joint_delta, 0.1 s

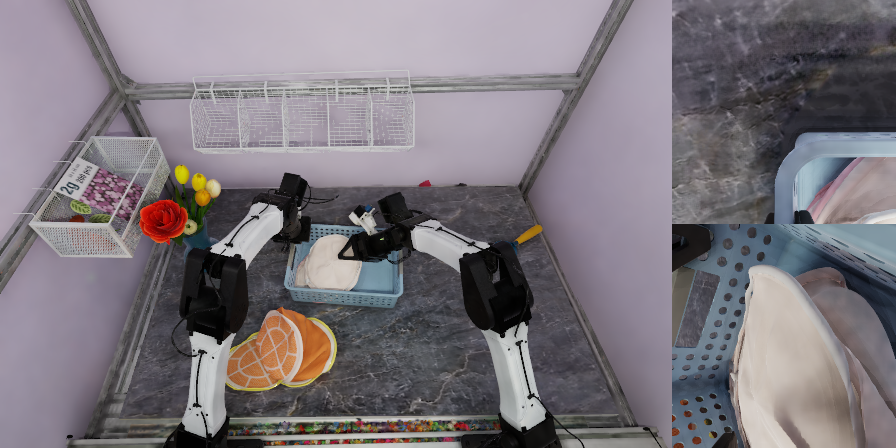R joints 23 132 101 -28 -45 14, 450 13 72, 7 78 -62, 39 -60 -70, 48. L joints -18 128 109 -48 -6 -11, 510 158 85, 39 -4 -92, -9 -100 0, 8. Camera -101 49 892, 63 0 -78, -2 -100 -1

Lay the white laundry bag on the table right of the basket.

R487515536503394506485 L500500500500500500492
